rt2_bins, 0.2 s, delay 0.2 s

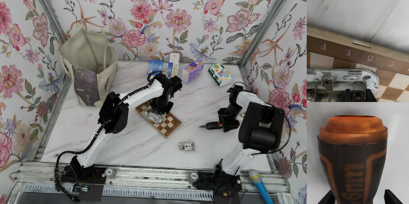R 273 -370 27, -7 0 -100, -99 -15 7, 62. L 317 -37 57, 0 1 -100, -44 -90 -1, 20. Camera -150 -14 859, 55 2 -83, 4 -100 0

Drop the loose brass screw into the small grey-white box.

0 134 126 141 127 123 128 90 128 128 128 128 128 128 204
